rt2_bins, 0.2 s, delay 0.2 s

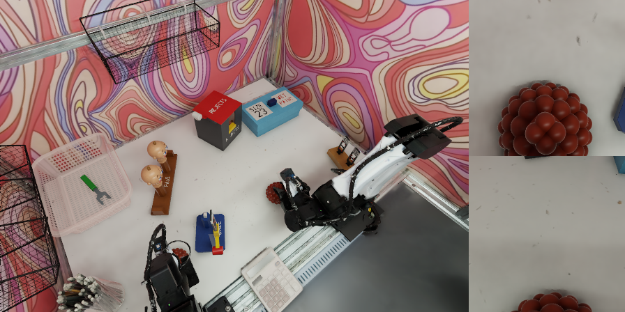R 185 -130 68, 89 -2 -46, 1 -100 7, 26. L 167 280 86, 63 -9 -77, -14 -99 0, 53. Camera -49 218 805, 48 -33 -81, -59 -81 -1

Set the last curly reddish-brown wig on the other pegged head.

0 145 165 153 135 127 156 255 128 128 128 128 128 128 111
